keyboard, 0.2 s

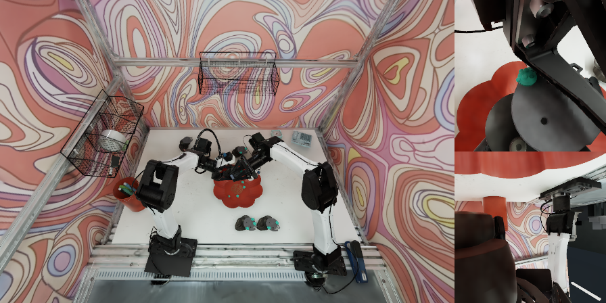R 28 713 415, -83 40 -40, 41 -6 -91, 30. L 19 769 466, 87 49 -7, -5 -5 -100, 56. Camera 895, 0 79 61, 100 0 0

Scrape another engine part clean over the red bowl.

R> d30 f9 w26 e4 x30 L> x40
